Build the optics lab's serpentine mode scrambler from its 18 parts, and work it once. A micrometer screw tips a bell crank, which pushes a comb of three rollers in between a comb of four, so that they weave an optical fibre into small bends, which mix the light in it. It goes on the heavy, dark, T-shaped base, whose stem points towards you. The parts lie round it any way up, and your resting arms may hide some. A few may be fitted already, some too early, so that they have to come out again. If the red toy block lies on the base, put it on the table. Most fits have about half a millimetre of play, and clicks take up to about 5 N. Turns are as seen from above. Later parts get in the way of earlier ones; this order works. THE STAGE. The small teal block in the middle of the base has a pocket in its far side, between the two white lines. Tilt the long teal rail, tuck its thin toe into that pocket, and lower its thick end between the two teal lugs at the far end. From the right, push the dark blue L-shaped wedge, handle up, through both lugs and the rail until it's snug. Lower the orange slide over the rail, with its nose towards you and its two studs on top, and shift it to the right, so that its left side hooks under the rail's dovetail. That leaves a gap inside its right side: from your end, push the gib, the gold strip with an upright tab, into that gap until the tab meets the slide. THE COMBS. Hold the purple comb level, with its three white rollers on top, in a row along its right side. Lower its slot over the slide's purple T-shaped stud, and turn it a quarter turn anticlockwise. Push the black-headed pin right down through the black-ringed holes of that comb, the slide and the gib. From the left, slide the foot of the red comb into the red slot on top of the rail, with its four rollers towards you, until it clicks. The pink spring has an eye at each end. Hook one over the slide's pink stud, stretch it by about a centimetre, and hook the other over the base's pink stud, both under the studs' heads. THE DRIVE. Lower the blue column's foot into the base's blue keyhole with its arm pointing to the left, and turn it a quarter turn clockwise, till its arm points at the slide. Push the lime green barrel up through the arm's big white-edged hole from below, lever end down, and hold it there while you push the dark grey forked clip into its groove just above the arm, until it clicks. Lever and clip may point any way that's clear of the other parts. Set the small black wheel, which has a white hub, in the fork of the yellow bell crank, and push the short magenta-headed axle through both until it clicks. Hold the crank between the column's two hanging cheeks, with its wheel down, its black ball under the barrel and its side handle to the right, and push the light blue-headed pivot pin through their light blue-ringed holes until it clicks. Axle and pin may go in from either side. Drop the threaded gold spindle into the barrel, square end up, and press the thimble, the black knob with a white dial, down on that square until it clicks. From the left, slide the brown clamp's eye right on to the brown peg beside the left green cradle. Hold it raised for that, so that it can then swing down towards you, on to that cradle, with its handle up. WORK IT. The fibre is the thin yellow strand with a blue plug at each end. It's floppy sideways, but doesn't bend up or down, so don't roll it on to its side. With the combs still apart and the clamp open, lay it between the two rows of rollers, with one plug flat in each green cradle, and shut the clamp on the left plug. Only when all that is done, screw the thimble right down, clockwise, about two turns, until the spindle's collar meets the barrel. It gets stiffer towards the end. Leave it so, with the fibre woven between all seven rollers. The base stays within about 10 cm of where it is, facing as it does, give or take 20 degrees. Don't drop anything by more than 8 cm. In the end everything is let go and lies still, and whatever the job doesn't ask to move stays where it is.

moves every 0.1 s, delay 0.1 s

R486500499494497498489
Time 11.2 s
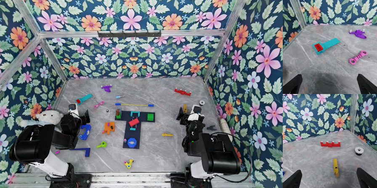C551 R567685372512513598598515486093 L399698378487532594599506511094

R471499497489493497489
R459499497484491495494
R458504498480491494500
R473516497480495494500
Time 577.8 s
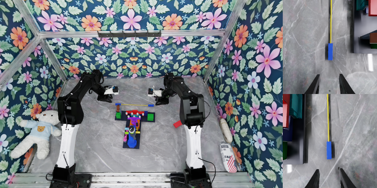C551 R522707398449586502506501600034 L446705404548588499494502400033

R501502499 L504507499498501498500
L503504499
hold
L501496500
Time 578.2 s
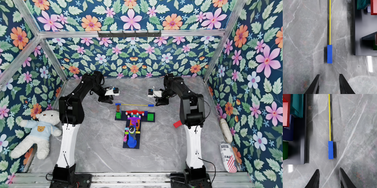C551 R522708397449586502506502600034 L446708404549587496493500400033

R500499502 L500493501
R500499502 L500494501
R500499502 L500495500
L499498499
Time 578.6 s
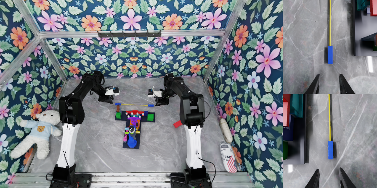C551 R522708397449586502506501600034 L447707404550587497493501400033

L499498499
L499498499
hold
hold
hold
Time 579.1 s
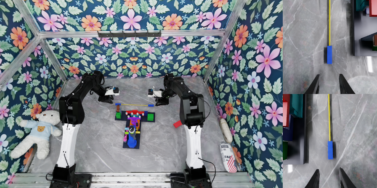C551 R522708397449586502506501600034 L447707404549587496493500400033

R497506502 L504505500
R494511503 L507511500
R492515503499500499500 L509513500
R492517501 L509512502
R494516500 L508510504
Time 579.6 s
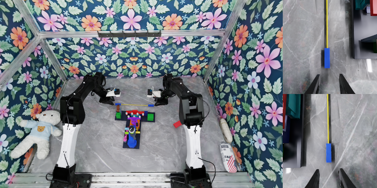C551 R519711398449586501505501600034 L449710402549587495491499400033

R496512502 L505510504
R497510502 L504510504
R497512501 L505509504
R496514499 L505509504
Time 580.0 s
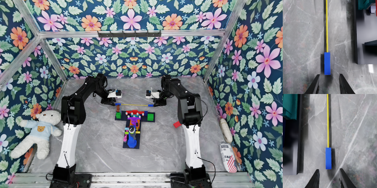C551 R518712399449586502505500600034 L450713403550587496491500400033

R497514498 L505510502
R499512497 L503509501
R501510497 L501507502
R502508497 L500505503
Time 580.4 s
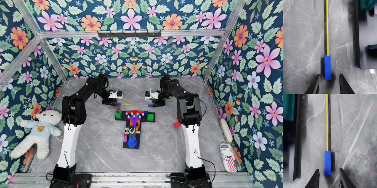C551 R517714399449586502505500600034 L452714403550587496491500400033

R502507497 L500504503
R502507498 L500504502
R502507497 L499504502
R502506497 L499504502
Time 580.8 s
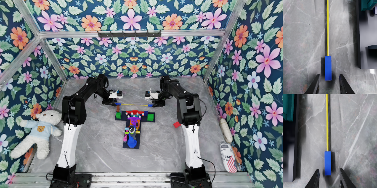C551 R517715399449586502505500600034 L452714403550587496492500400033

R501505498 L499504501
R501503499 L499504500
L499504499
L499504499
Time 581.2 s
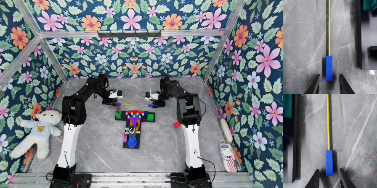C551 R517716398450587501506502600034 L452714403550587497493501400033

L499503499
hold
hold
hold
R500499501501500500472 L499501500501500500473
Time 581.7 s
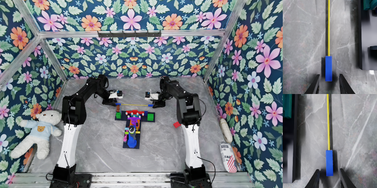C551 R517716398450587501506502600034 L452715403550587497493500400033

R500499501501500500472 L499501500501500500473
R500499501501500500488 L500500500500501500488
R499498500
hold
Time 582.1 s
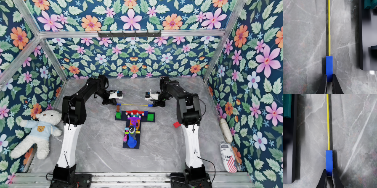C551 R517716398450587502506502600010 L452715403550587497493500400010

hold
hold
hold
hold
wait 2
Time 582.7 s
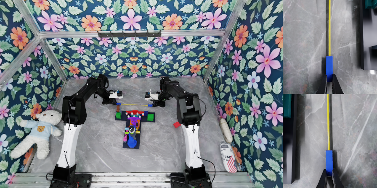C551 R517716398450586502506501600010 L452715403549587497493501400010

hold
R501490501 L499491501501500499491
R503482501501500501491 L497483502501499498491
R503470501 L498471502
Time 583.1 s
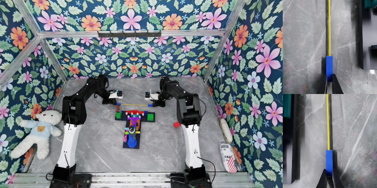C551 R517716398449586502506502600010 L451715403549587496492500400010

R503458502 L500461501
R503449501 L503453500502500497491
R502447497 L504452496501500497491
R502448491 L504452492500501497491
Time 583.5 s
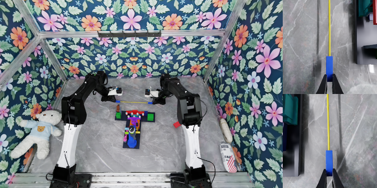C551 R517707399449586503506500600010 L451705404549587498492502400010

R502448488 L504452488499501497491
R503452484 L503456483499500497491
R503457480 L503461479499500497491
R503468474 L502471472
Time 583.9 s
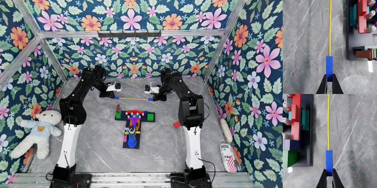C551 R517696396450587502506501600010 L451695402550587497492501400010

R503474471500502501491 L502475470
R503480469 L502480468502501499491
R503484474503502502491 L502483473504500499491
R502487478504501502491 L501486476505500499491
